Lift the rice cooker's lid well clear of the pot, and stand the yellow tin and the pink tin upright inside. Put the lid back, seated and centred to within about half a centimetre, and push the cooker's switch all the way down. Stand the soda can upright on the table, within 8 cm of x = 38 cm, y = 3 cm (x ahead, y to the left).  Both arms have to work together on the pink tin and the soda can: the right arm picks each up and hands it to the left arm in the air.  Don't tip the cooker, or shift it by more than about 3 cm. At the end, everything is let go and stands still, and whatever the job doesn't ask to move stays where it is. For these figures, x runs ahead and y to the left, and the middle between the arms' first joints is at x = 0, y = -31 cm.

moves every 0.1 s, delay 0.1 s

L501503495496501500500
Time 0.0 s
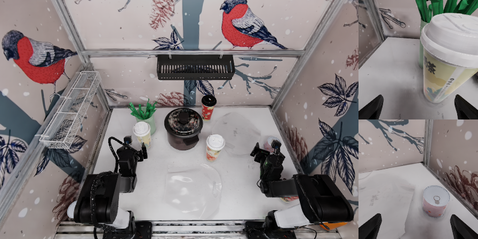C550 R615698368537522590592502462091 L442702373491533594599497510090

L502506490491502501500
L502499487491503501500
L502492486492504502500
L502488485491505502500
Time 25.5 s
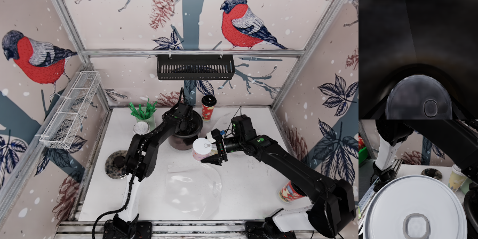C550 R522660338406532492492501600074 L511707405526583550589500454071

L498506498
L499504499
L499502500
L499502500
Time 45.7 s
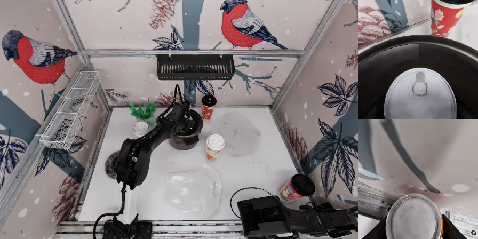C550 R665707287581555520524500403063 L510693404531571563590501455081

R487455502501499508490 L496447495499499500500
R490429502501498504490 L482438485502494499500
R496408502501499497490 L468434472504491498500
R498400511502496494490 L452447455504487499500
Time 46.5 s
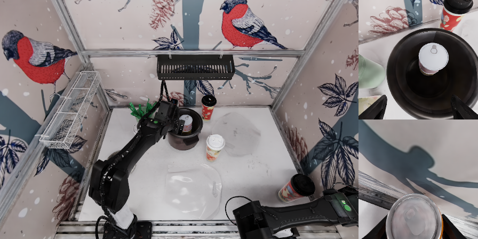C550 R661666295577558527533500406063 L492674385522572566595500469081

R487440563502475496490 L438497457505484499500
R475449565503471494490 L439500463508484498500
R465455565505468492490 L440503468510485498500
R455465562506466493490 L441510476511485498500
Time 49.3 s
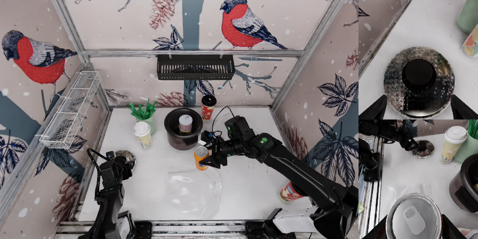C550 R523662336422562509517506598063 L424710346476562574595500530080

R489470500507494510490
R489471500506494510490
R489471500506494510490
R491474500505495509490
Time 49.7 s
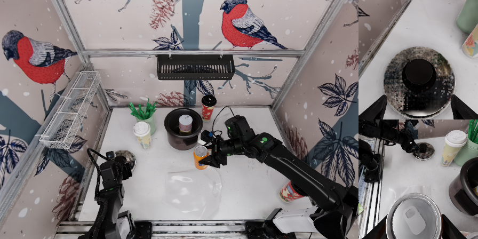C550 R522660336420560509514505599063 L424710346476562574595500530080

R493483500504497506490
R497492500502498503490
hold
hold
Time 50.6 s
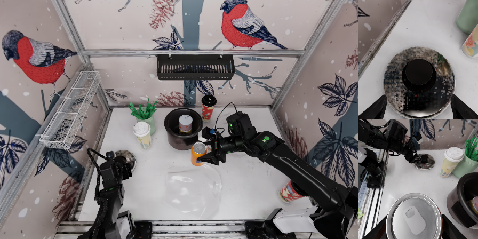C550 R519654336416554508510501599063 L424710347476562575595500530080

L491504528505500502500
L491504529505500502500
L489500532506500503500
L490497529507500503500
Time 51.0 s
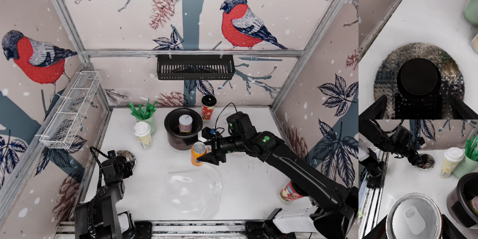C550 R519654336416554508510501599063 L422718351478566572595500530080

L491498525506500503500
L493499519505500502500
L494500516503500502500
L496497512503500502500
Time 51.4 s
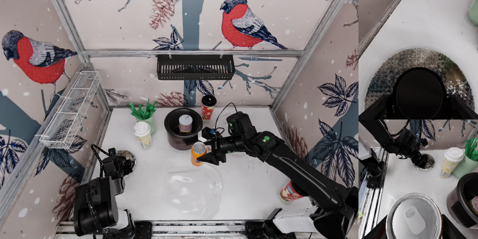C550 R519654336416554508510501599063 L421721356477565573595500530080

L497496509503500501500
L497496506
L498497506
L498498506
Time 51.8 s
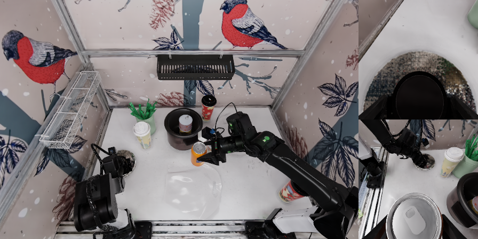C550 R519654336416554508510501599063 L420721357477564573595500530080

L499498505
L498497505
L498497504
L499498502
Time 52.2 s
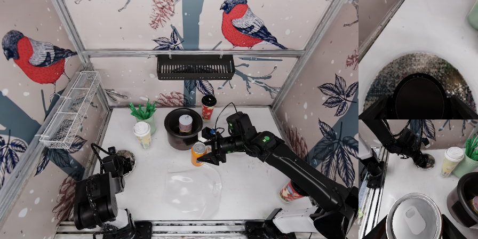C550 R520655336416554508510502599063 L420721358477563574595500530080

hold
hold
hold
L500500500500500500460
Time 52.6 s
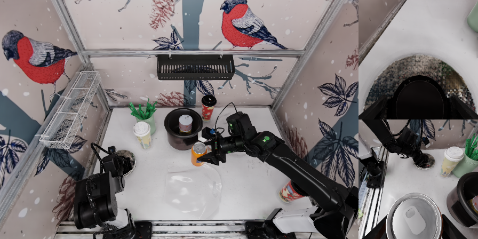C550 R520655336416554508510501599063 L420720359477563574595500530080

L500500500500500500460
L500500500500500500460
L500501499499500500460
L500501499499500500460
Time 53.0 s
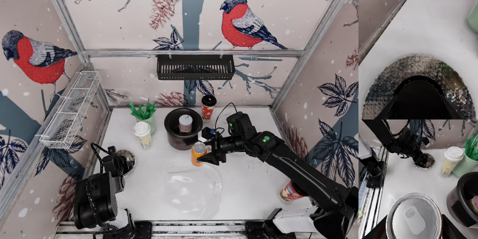C550 R520655336416554508510501599063 L420720359477562575595499530049

L500501499499500500460
L502501493495500499490
L504502488491500498490
L504487487491500498490
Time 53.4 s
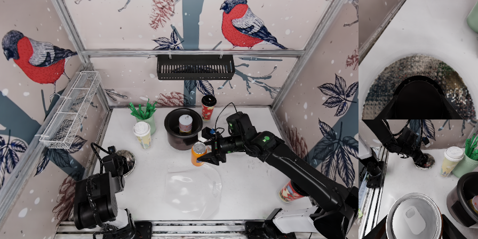C550 R520655336416554508510501599063 L420720358477563574595499530049

L503474488492500498490
L501458492495499499490
L500451494496498499490
L499447488496494499490
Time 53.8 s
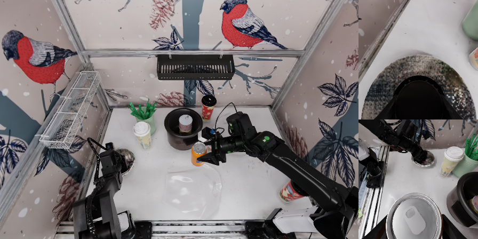C550 R520655336416554508510501599063 L420709357477566572595500530049

L499446480495491499490
L506440479497491499490
L512434481499493499490
L527434491502502499490
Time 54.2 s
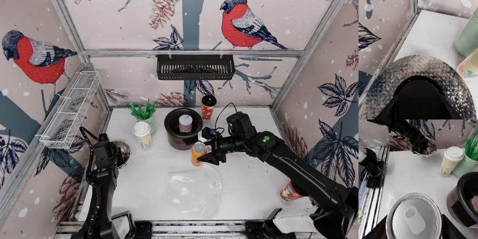C550 R520655336416554508510501599063 L421687356473564572594501535049

L537437499503509499490
L550451510502517499490
L558461517501522500490
L563476524500524500490
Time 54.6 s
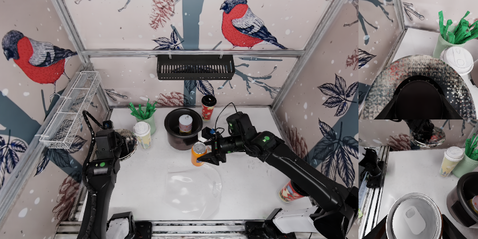C550 R520655336416554508510501599063 L434666358483559579598499521049

L565484527499526500490
L567489529500526500490
L568489530501526500490
L569490531503524500490
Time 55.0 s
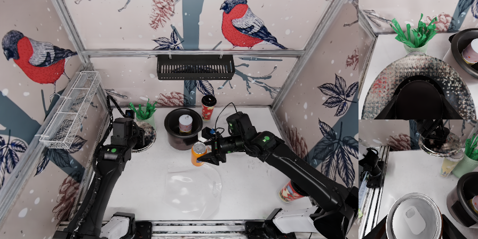C550 R520655336416554508510501599063 L456663367505563577600500494049

L570490533505523500490
L570492535506520499490
L569493536506518498490
L564496534506515498490
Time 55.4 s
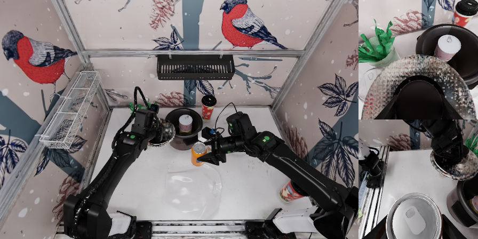C550 R520655336416554508510501599063 L479667376522566572595500470049

L560498532506513498490
L547496525506510498490
L536494520505507497490
L521488513506504497490
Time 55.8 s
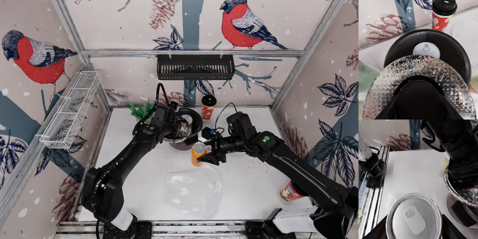C550 R520655336416554508510501599063 L497672383531567567591501458049

L512484509506502497490
L506484507506501497490
L505484507506501497490
L505485507505501497490
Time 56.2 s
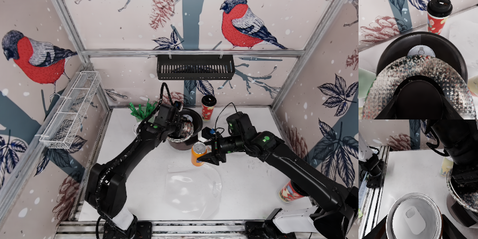C550 R520655336416554508510501599063 L499672384532567567590500456049

L504485507505501497490
L504487506505501497490
L503492504503501498490
L502497501
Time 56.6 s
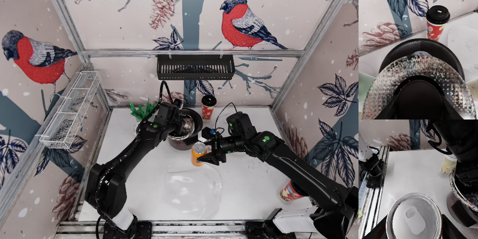C550 R520655336416554508510501599063 L500669386534564569590500456049

hold
hold
hold
L504501508
L509502516
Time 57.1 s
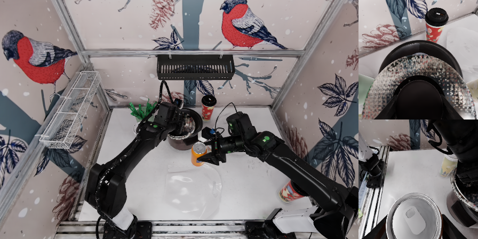C550 R520655336416554508510501599063 L501669386535563569589500455049

L514505525
L516510529
L515513528499500501490
L515514525500500500490
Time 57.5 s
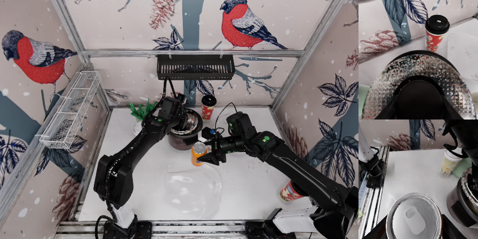C550 R520655336416554508510501599063 L505669395535562570589500455049

L509517514
L505519506
L501519500499500501490
L500523497
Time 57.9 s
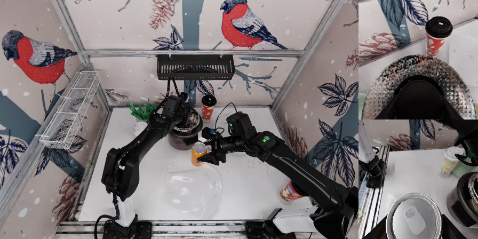C550 R520655336416554508510501599063 L508672400536561571589500455049

L499522496497500502490
L499519496497500502490
L499515497497500501490
L499515497497500501490
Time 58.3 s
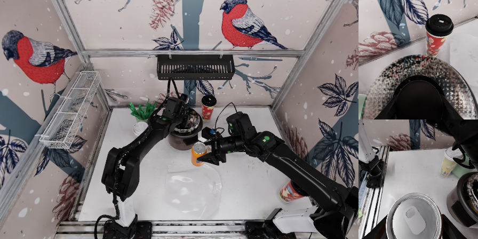C550 R520655336416554508510501599063 L508674400536561571589500455049

L499516496497500502490
L499514496497500502490
L499510498
L500505499
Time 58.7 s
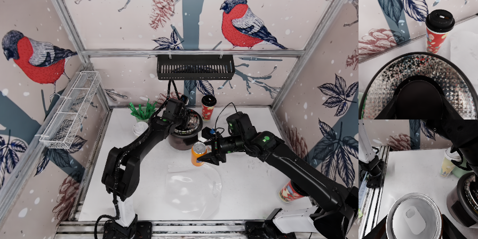C550 R520655336416554508510501599063 L508677399535562570589500455049

L500503499
hold
hold
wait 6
L499501500500500500540
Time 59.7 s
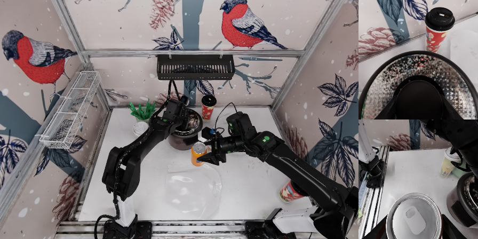C550 R520655336416554508510501599063 L508677399535563569589500454049

L499501499500500500540
L499501499499500500535
L499501499499500500505
hold
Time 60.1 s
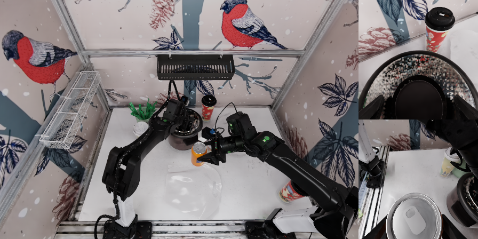C550 R520655336416554508510501599063 L508677399535563569589500454089

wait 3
L496496494497499501500
L493492487495499502500
L496471478498506501500
L500450470502514498500
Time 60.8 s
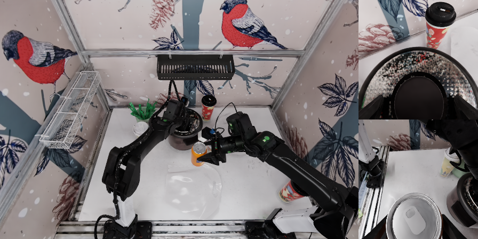C550 R520655336416554508510501599063 L507679398534566567589500454089

L495441452507523495500
L492439438511530492500
L484457426511533492500
L482475423509533492500
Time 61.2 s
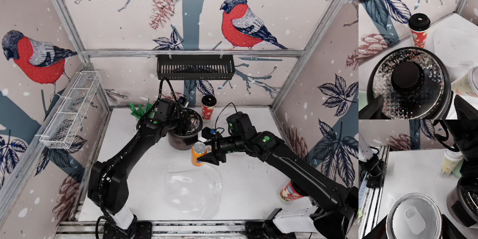C550 R520655336416554508510501599063 L505664383550560562578500438089

L488489422508532491500
L492494421507531490500
L500492422508527488500
L506487424510524486500
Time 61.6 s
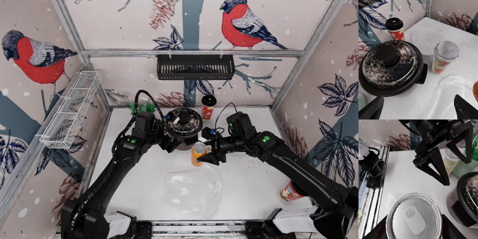C550 R520655336416554508510501599063 L498661360569552550559499419089

L518489431509522486500
L526489440508520486500
L528493455505518489500
L525496465502514491500
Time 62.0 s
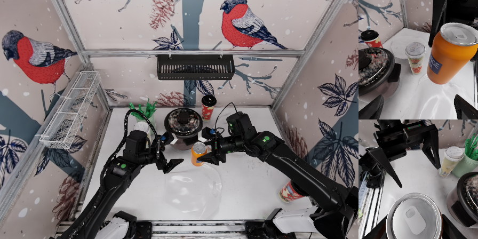C550 R520655336416554508510501599063 L501660338584540538541501409089

L515495481501508494500
L508494490501504495500
L503493496501502496500
L502494497501502497500
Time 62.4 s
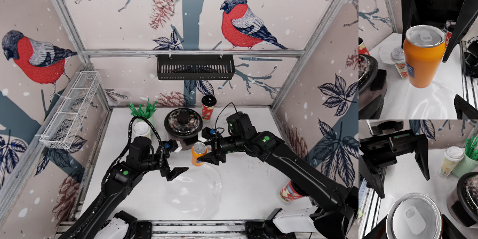C550 R520655336416554508510501599063 L506661332588536531534500406089

L502495496500502497500
L502495496500502497500
L501496497
L501497498
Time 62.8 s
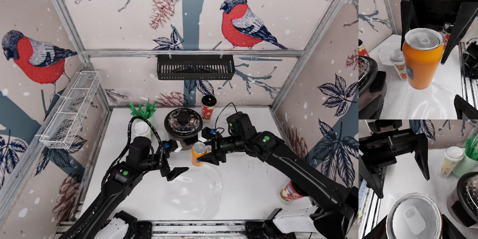C550 R520655336416554508510501599063 L506660332589535530533500405089

hold
hold
hold
hold
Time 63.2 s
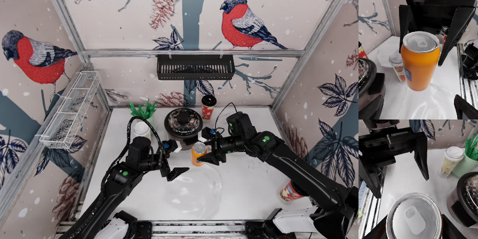C550 R520655336416554508510501599063 L506659331590533530532499405089

hold
L507501507504498500500
L514501513507496500500
L522505515507496501500
L525508518506496501500
L524509518504496501500
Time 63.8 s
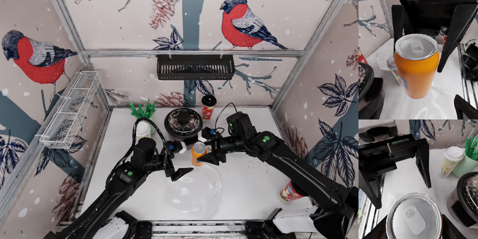C550 R520655336416554508510501599063 L512661332590532529530503405089

L523509518503496501500
L521508515502496501500
L519508512501497501500
L512503510502497500500
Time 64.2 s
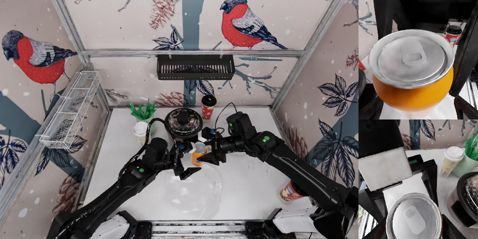C550 R520655336416554508510501599063 L520666334589534529529503404089

L505499509502497500500
L501495508502497499500
L501496507502497500500
L501497507502497500500
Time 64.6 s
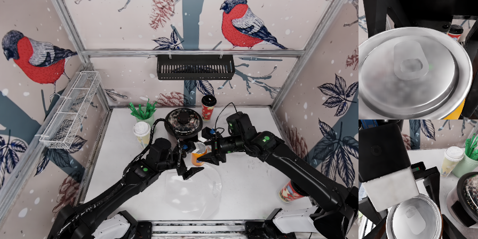C550 R520655336416554508510501599063 L522667335589534529530504405089

L500497506502497500500
L501497505
L501498503
L501498502
